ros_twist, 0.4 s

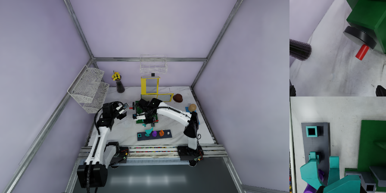R 192 61 171, -4 20 -98, 100 7 -3, 32. L 297 258 213, 78 -31 -53, -61 -58 -55, 93. Camera -126 80 892, 62 -2 -78, -2 -100 1

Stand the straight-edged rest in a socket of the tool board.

right_twist: {linear: {x: -0.054, y: 0.105, z: -0.030}, angular: {x: 0.00, y: 0.01, z: 0.01}}
right_gripper: {position: 0.022}
left_twist: {linear: {x: 0.000, y: 0.000, z: 0.000}, angular: {x: 0.00, y: 0.00, z: 0.00}}
left_gripper: {position: 0.094}
